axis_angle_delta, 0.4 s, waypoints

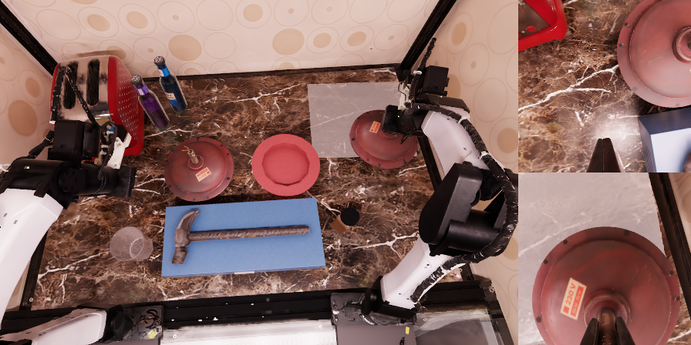R 459 -432 103, 42 -12 -90, -27 -96 0, 15. L 313 257 175, 35 -7 -93, -21 -98 0, 0. Camera 47 -44 800, 39 -1 -92, -6 -100 -2

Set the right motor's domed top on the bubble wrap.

right position: -0.2 0.2 -0.8; rotation: 0.53 0.81 0.24 0.9; gripper: 5.2
left position: 0.0 0.0 0.0
